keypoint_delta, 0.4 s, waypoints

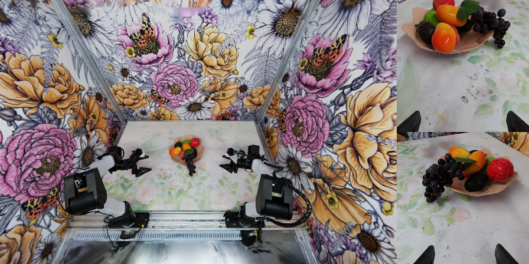R 149 761 415, -85 42 33, 37 1 93, 63. L -301 774 409, 82 49 31, 39 -6 -92, 94. Camera 889, 0 76 65, 100 0 0

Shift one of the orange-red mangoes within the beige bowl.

R500500500498500496501500504 L499496501503487506511477500
